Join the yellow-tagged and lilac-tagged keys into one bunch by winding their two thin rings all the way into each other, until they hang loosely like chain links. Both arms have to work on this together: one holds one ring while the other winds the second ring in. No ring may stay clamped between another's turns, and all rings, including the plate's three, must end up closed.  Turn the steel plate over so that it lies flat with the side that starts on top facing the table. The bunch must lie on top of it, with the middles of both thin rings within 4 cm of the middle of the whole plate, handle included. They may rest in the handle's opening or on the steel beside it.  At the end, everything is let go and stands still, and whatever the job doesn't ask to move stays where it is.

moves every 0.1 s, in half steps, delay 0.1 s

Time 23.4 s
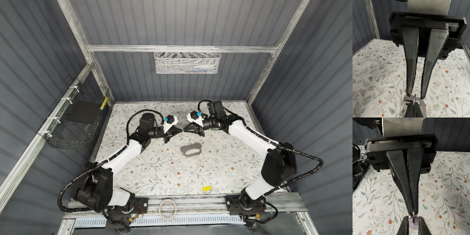C551 R511656357407536495494497600011 L509656357595522523523501403003

R500502502500500500489
hold
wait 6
L500500500500500500514
L500500500500500500510
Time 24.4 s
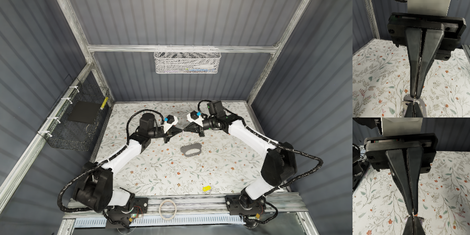C551 R511656357407536495493497600002 L509656357595522523523501403004

L500500500500500500507
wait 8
L486496495
L471494493
L465490492496500499500
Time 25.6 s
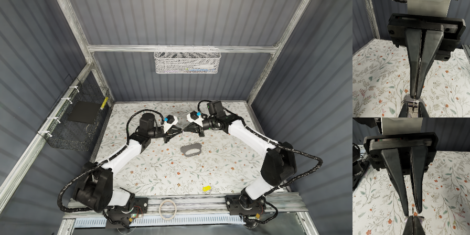C551 R511656357407536495493497600002 L508656357595522523524501403013

L464488486493502496500
R494502510491512504499 L474490488487500491500
R486506520482524509499 L483492488480502486500
R484510527472534513499 L492490492472500480500
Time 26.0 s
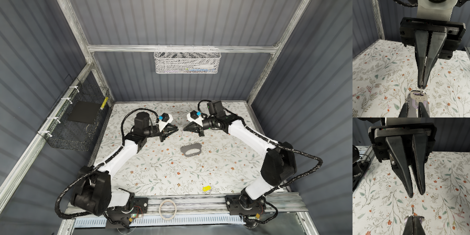C551 R510656358406534496495499600002 L503654358594520526527499404013

R481506532469538516499 L495484497469500475500
R481486532470540522499 L498480500468500471500
R483472531473542525499 L499480502466500469500
R488464526472540530499 L501482504464502470500
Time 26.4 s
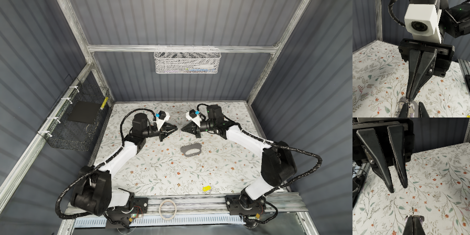C551 R508660361404529505510517598002 L502652359596513526528483405013

R491460523473538534499 L500484502464502470500
R496454517472536538499 L500482500464504472500
R499452513473532540499 L497482497464504472500
R504444507472528544499 L495482495464506472500
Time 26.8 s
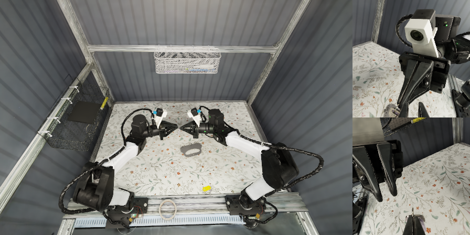C551 R506659363403519516522535591002 L503650360597504525525464410013

R507438502472526546499 L494484491464508472500
R511436495473524548499 L493486489464510472500
R514434490473522550499 L495484487465510474500
R519430485474518552499 L494484483465512474500
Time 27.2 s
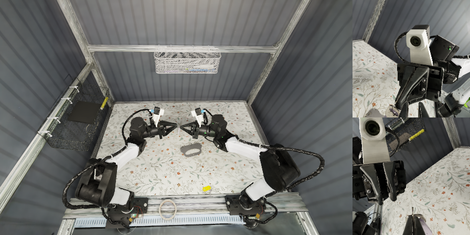C551 R507655362403505523522554581002 L502647360597495523517446417013

R523430484474514554499 L491484482465512476500
R528428479474512554499 L491486480463514476500
R529430476476510553499 L491488480466514478500
R526438479484508543499 L492492484473512484500
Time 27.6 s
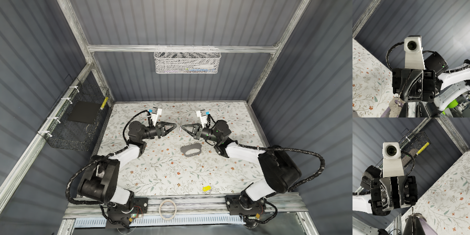C551 R508650359405489528513570570002 L501645358597487520506432427013

R520448489493508531499 L501496489483508490500
R516460496499510521499 L511496495490504494500
R514472499501510514499 L512502499493502498500
R512480499502510510499 L516504504494502500500
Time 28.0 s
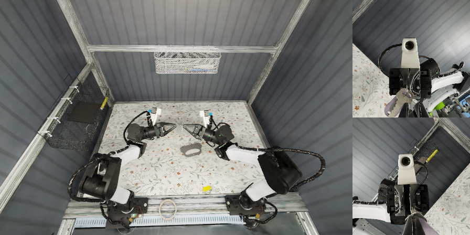C551 R510645357407480529504575566002 L501643356597483517499427432013

R510484499502508508499 L518504508
R510486499502508508499 L519502510
R508488500501508506499 L519498512
R506492500501506504499 L518496514
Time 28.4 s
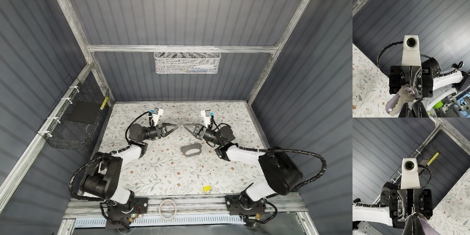C551 R511644357408477531504575566002 L503644355597483516498426433013

R502496501 L520496515
L514500515
L510502514
R498504499 L505504513
